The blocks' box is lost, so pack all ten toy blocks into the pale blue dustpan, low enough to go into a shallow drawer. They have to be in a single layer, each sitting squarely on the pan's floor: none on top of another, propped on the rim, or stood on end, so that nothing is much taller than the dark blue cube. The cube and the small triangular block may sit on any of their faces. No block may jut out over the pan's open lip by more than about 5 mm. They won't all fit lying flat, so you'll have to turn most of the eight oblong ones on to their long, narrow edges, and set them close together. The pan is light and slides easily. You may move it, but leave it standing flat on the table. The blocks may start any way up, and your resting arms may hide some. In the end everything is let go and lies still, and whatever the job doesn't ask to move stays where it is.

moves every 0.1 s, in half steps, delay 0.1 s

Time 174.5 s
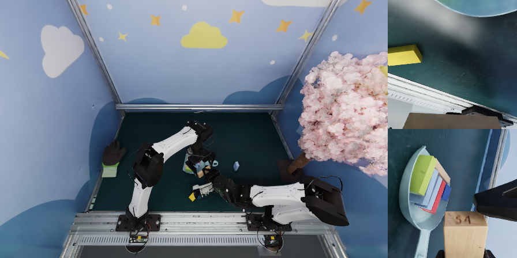C550 R512686334446540574480408535024 L516686337527588462583499556092

hold
L500500500500500500473
L500500500500500500473
L500500500500500500485
L500500500500500500492
L500500500501500499492
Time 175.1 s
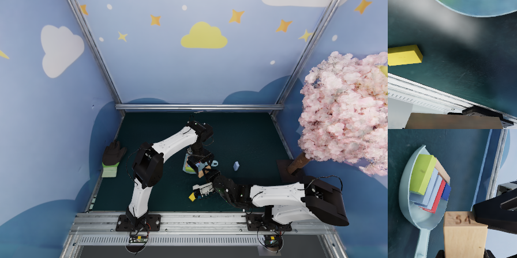C550 R512686334446540574480408535024 L516686337527589462583499556074

L501500501501500499492
R500500500500500500517
R500500500500500500517
R500500500500500500513
hold
hold
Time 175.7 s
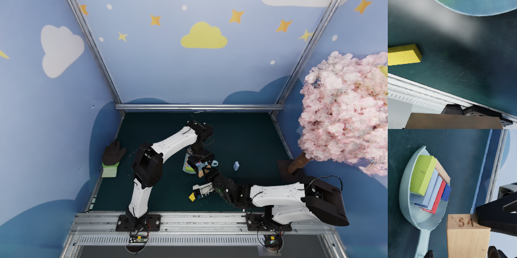C550 R512686334446540574480408535039 L516685337528589463583498556074

L499504499
R509494489 L496506501
R517486477 L494506505
R528482465 L491508511
R539486460 L488510516
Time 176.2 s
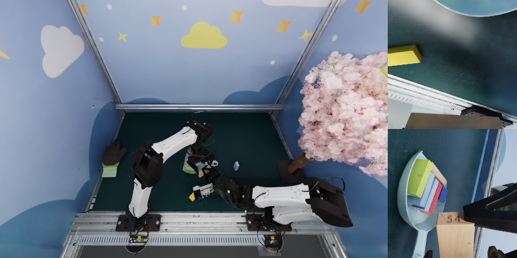C550 R512682330443538573482408534040 L516685337528588462583498556074

R529508469487504482515 L471512531505486509490
R517534477475502469515 L455510548509470516490
R498554480458498449508 L429512571517446528490
R485564471446492441500 L412510588523430535490
R484578464436488434500 L402520597526418541490
